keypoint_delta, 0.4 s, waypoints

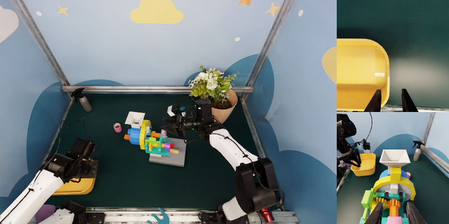R -13 642 455, -96 25 16, 16 -2 99, 37. L -336 772 300, -6 94 33, 100 6 3, 30. Camera 898, 0 77 63, 100 0 0

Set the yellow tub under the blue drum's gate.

R500500500500500504499500495 L497512495492506481492503482
